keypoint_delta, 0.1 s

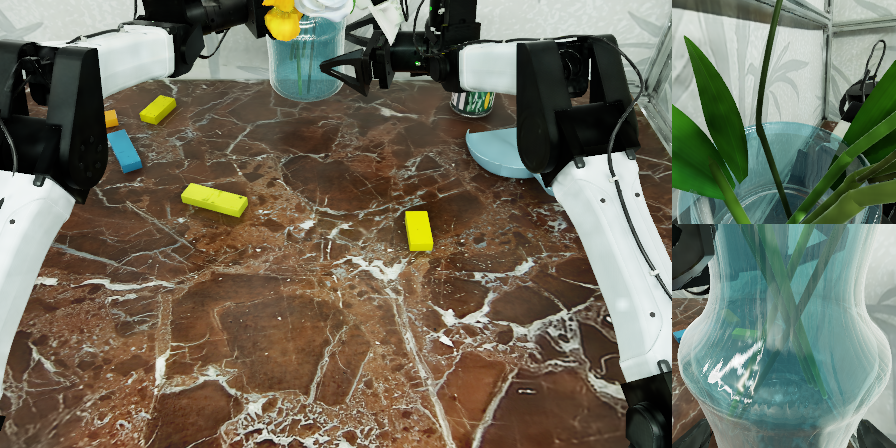R 5 444 816, -95 14 29, 29 -8 95, 92. L -52 347 821, 89 -5 46, 46 6 -89, 79. Camera 562, 0 71 71, 100 0 0

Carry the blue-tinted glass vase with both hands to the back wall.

R486533497502498498496508491 L512484493494488501515476475
